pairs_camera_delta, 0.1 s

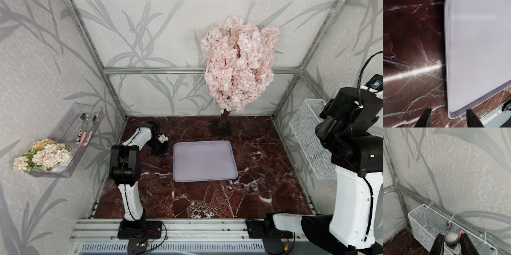R 486 -59 463, 82 -37 44, 57 58 -57, 17. L -141 165 928, 47 62 62, 88 -33 -34, 38. Camera 890, -1 -64 -77

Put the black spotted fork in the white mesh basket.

R: position x=+36 y=+15 z=-37 rotation rx=+8.0 ry=+6.6 rz=+10.2 grip=-17 | L: position x=+5 y=+10 z=-6 rotation rx=-2.6 ry=+1.7 rz=-1.4 grip=-1
